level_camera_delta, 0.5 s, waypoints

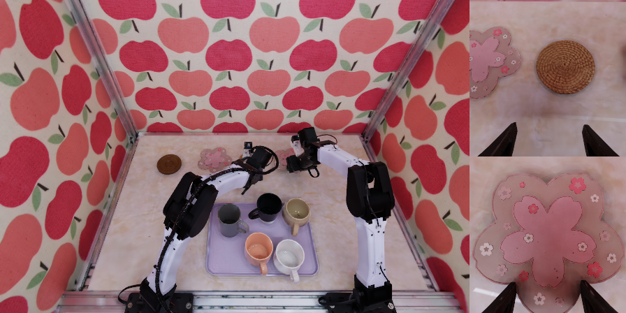R 264 839 644, -11 91 39, 97 2 22, 66. L 49 808 602, -3 74 68, 100 1 4, 68. Camera 882, 0 77 64, 100 0 0

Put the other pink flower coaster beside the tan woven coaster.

R486500512505503500496 L500500500500500501499
